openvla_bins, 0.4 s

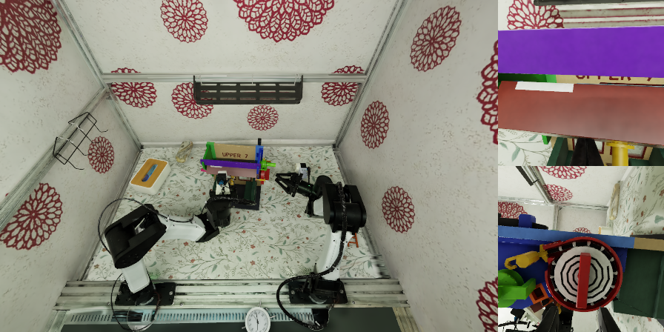R 129 52 895, -90 -36 26, 1 58 81, 30. L -98 52 844, -3 -76 65, 100 0 4, 0. Camera 879, 0 -64 -77

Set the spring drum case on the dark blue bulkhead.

128 128 128 128 128 128 81 128 125 128 129 128 128 0
